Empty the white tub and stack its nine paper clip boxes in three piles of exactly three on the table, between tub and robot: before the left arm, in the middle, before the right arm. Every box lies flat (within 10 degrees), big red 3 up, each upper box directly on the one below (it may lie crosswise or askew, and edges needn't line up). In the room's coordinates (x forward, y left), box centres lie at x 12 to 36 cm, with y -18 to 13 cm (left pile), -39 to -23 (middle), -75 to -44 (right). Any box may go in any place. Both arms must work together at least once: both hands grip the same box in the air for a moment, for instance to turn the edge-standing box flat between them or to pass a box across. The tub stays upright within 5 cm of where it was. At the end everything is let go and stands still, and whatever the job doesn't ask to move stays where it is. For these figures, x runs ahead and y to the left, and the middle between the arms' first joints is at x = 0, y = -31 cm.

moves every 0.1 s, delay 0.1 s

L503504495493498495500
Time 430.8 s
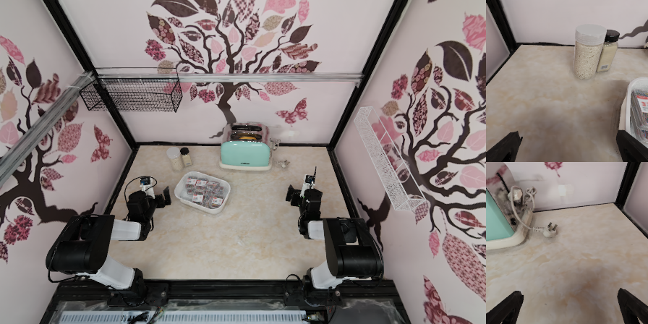C550 R564697380511538592599506486093 L402699380493537593600501508092

L505508491485497490500
L510492494482493480500
L515474499482489474500
L522474500478485467500
L525486496471481464500
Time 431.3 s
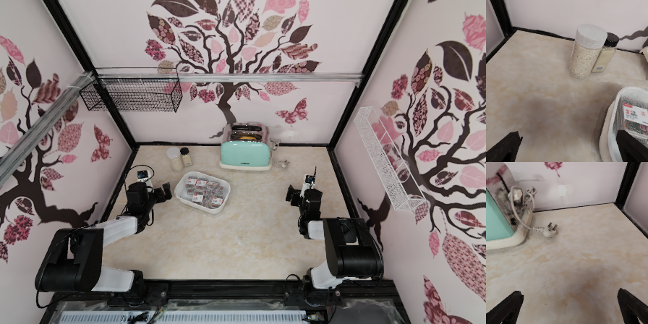C550 R564697380511538592599506486093 L405692382495548587598484514092

L526503491464476462500
L527512487459473462500
L528516486456468465493
L529516484455464467493
L529513483456460473493
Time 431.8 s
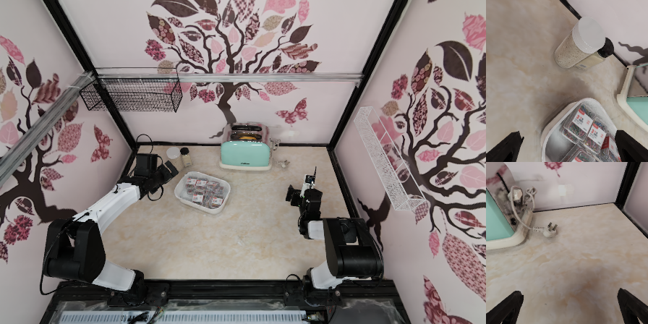C550 R564697380511538592599506486093 L417684388502576565575455549088

L527511481456458477500
L523511479458458484500
L520510478459458489500
L516512478464465494500
L513512480469470497500
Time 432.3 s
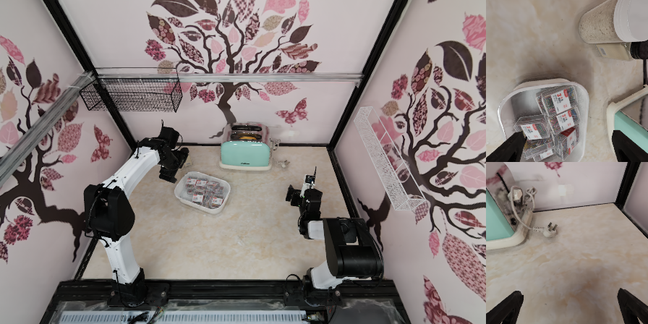C550 R564697380511538592599506486093 L430684394504595531531470590084

L509514485479480499500
L506514493487488500500
L503513492491495501500
L500511493493499501500
L499507490494500501500
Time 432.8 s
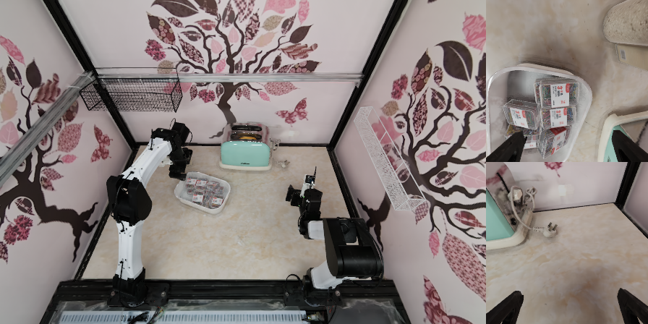C550 R564697380511538592599506486093 L434688396502599517512483598084

L499505490495500501500
L499505490495500501500
L499505490495500501500
L499505490495500501500
L498505490495500501500
L498504490495500502500
L499504491495500501500
L499503494497500501500
L499502497
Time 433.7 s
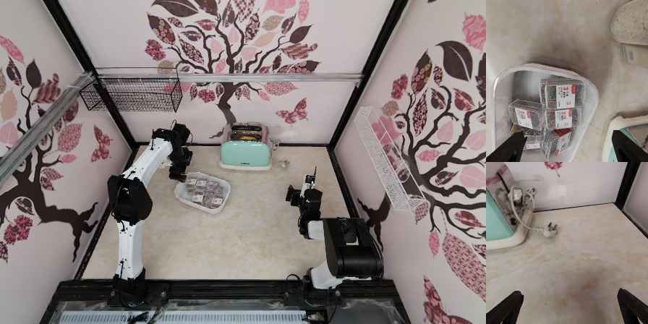C550 R564697380511538592599506486093 L434689394502599513512487598084

L500502499
hold
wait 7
L504507505
L508514510502501499500
L513526516504502499500
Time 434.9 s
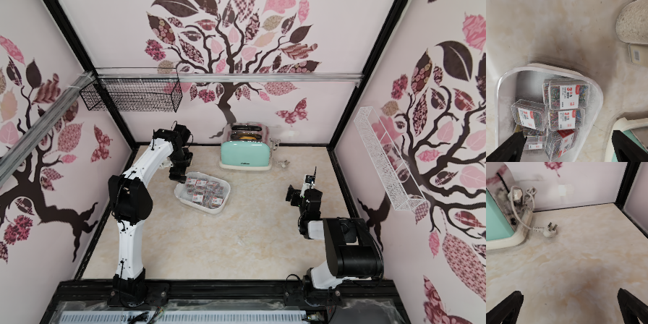C550 R564697380511538592599506486093 L434690393501599512512488599084

L516533520506502498500
L510532512503501499500
L504528503500501500500
L501514501
L500504503
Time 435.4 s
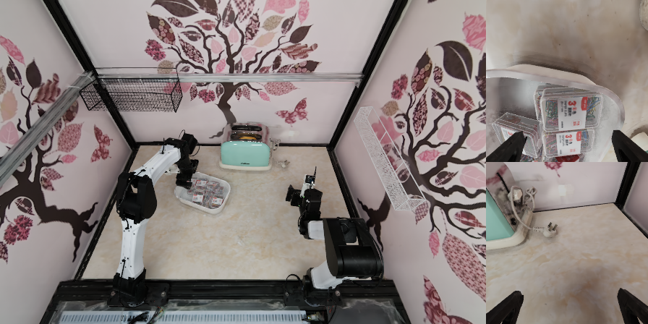C550 R564697380511538592599506486093 L438704394501600509514491599084

L501497506503500499500
L501497506503500499500
L501497505
L500497504
L500497503
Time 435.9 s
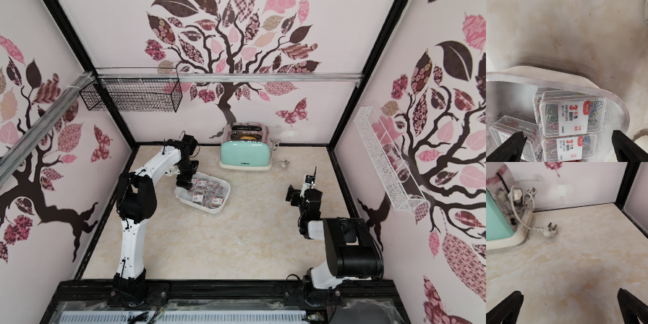C550 R564697380511538592599506486093 L438705394501600510514490599084

L500497502
L500497501
L500498500
L500498500
L500497500
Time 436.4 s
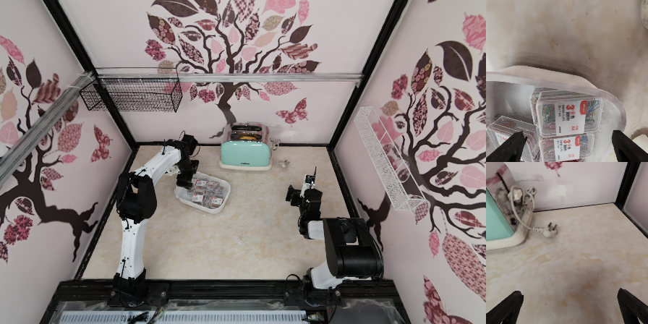C550 R564697380511538592599506486093 L438705395501599511514489598084

L500497500
L501497500
L501497500
L501497500
L500497500
L500497500
L500497500
L500497500
L500497500
L500497500
L500497500
L501498500
L500498500
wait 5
R500500499499500500500 L501505502501500500500
R500500498498500500500 L502510505502500499500
R500496498 L502515506
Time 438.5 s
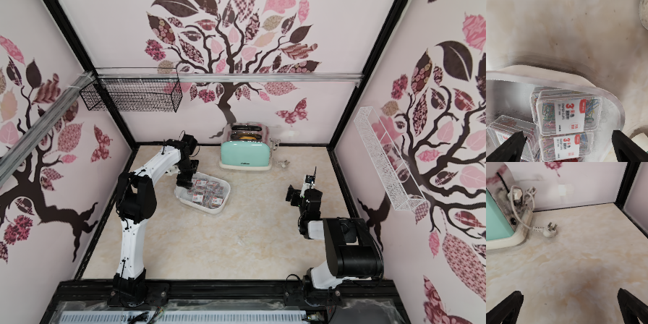C550 R564698380511538592599506486093 L438705395501599511514489598084

R500491499 L502519507503500499500
R500485501 L501521503501500500500
R500483504503500500500 L499523498499500500500
R500486505503500500500 L499516499
R500489505 L500512500
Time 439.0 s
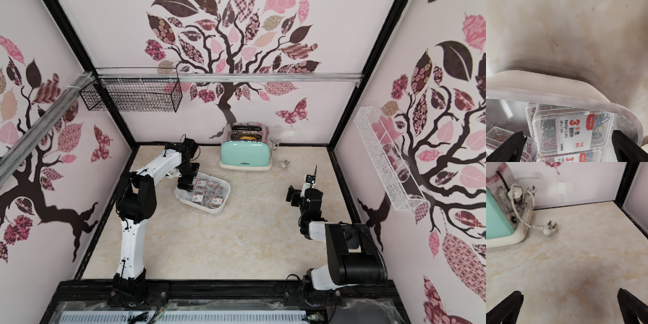C550 R564696379511540591599506486093 L438710394502599511514489598084

R500491504 L501507502
R500490505 L500507502
R500490505 L500507501
R500490505 L500507501
R500491504 L500506500
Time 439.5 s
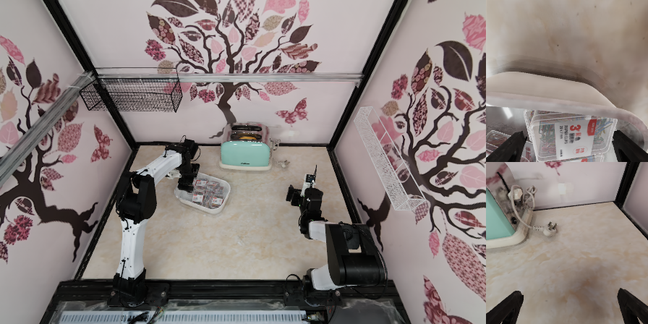C550 R564695379511540591599506486093 L438711394502599512514488598084

R500494502 L500505500
R500497501 L500505499499500501467
L500504499499500501467
L499504499499500501482
L498504499499500501483
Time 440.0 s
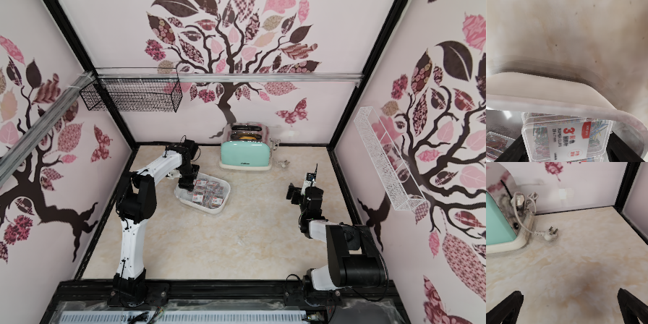C550 R564694380511538592599506486093 L438711395502599512514488598069

L499504499499500501483
L499504499
L499504499
R498502499499499499500 L497491492495500502490
R496503498498498499500 L495479484492500503490
R487507496494495497500 L495458484492500503490
R477510494491491495500 L495440486494500502490
R465511493488487492500 L501442492500504500490
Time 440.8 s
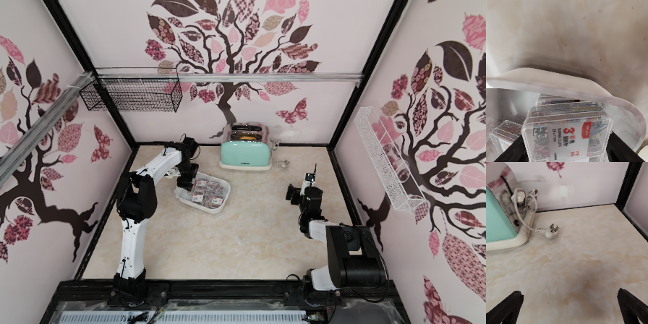C550 R562694380509540591599505488093 L438705393501600508514492599069

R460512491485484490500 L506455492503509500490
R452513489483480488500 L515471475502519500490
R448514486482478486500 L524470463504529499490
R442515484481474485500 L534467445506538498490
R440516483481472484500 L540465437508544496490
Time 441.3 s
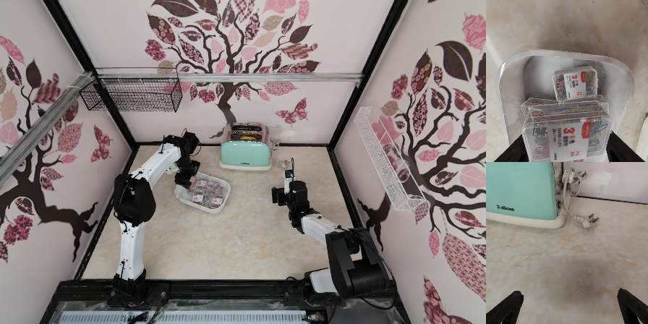C550 R542694379492553585599493513093 L441696385501600505531495595069

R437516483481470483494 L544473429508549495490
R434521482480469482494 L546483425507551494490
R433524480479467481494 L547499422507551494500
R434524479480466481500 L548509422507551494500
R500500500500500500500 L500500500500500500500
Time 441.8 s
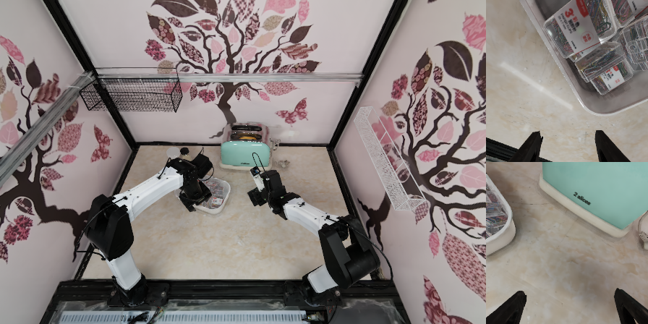C550 R513693377473568568583482552087 L456693350506600504580493560051

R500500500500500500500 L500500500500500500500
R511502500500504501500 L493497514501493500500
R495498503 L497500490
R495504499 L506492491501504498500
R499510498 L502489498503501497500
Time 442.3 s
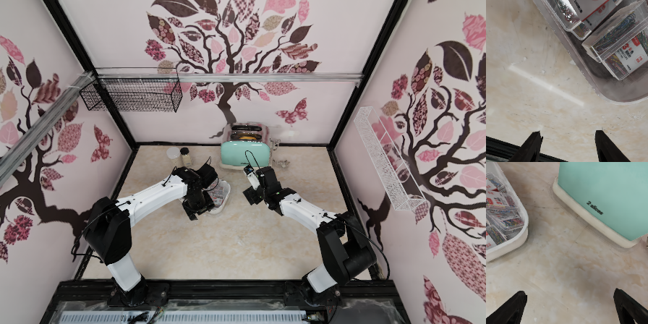C550 R510691378471568567581480556086 L458696347504600501584496554051

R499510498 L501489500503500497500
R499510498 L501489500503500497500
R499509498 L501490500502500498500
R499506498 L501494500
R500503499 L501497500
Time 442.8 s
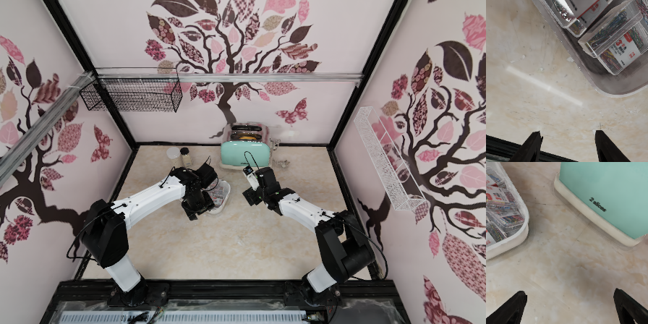C550 R510692377471570565580481556086 L458694346506600503584493554051

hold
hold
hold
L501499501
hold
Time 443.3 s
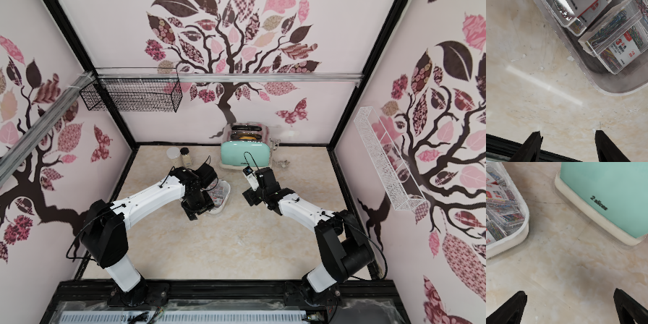C550 R510693377471570565580481557086 L458694346506600503584493554051

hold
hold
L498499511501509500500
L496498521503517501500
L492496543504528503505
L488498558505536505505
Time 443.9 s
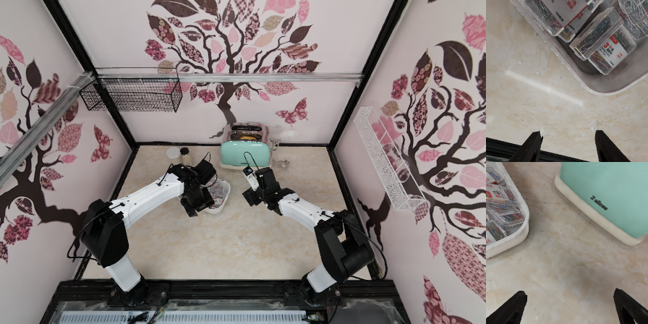C550 R510693377471570565580481557086 L458691350508600505588491547052

L485499571505542508510
L483499575506546509507
L485500572505546511506
L486503566504545511500
L491509553504534510500
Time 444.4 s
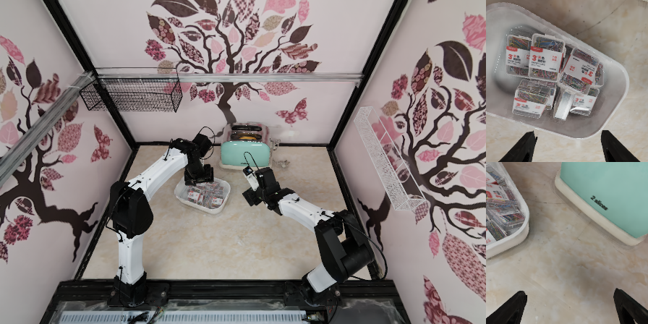C550 R510693377471570565580481557086 L456687381508599513600492503063

L495514543505523507500
L496517522502512505500
L497517511500504503500
L497514505
L497512505
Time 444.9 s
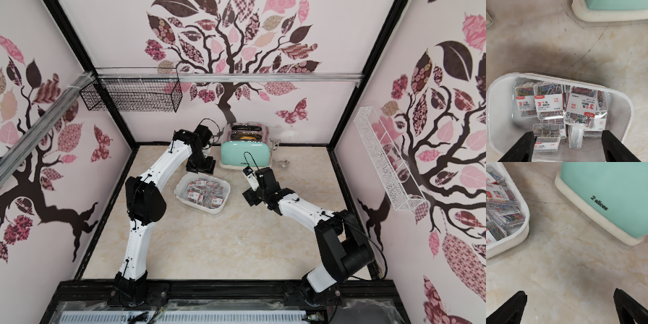C550 R510693377471570565580481557086 L456688393507598516598496481064

L497512505
L497512505
L497512505
L497512505
L497511504
L498507504
L499503503
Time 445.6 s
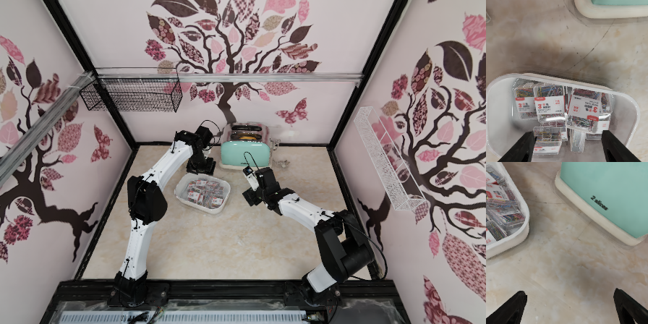C550 R510693377471570565580481557086 L455691394505599515598498482064

L499502502
L500502500
L500502499
hold
hold
